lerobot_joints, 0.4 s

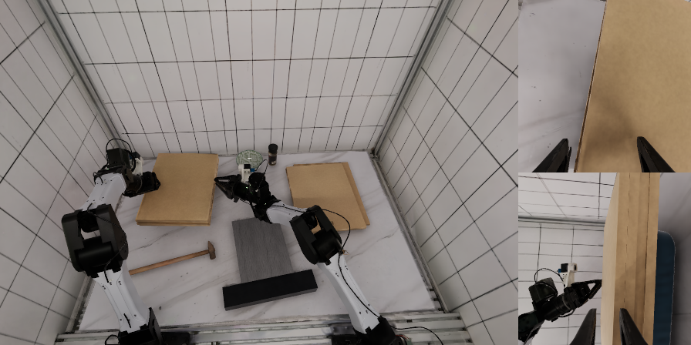R joints 36 153 110 40 -29 86, 519 167 118, 42 91 -5, 3 -7 -100, 24. L joints 18 116 93 -37 14 0, 491 418 122, 54 -9 -84, 18 -96 21, 60. Camera -113 1 919, 65 1 -76, 2 -100 0
{"right_j1.pos": 35.6, "right_j2.pos": 152.8, "right_j3.pos": 110.1, "right_j4.pos": 39.8, "right_j5.pos": -29.4, "right_j6.pos": 86.1, "right_grip.pos": 26, "left_j1.pos": 17.7, "left_j2.pos": 116.3, "left_j3.pos": 93.3, "left_j4.pos": -37.2, "left_j5.pos": 13.9, "left_j6.pos": -0.4, "left_grip.pos": 65}

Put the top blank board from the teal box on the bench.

{"right_j1.pos": 36.0, "right_j2.pos": 154.2, "right_j3.pos": 111.6, "right_j4.pos": 37.8, "right_j5.pos": -29.0, "right_j6.pos": 86.1, "right_grip.pos": 26, "left_j1.pos": 17.7, "left_j2.pos": 116.3, "left_j3.pos": 93.3, "left_j4.pos": -37.2, "left_j5.pos": 14.0, "left_j6.pos": -0.4, "left_grip.pos": 65}
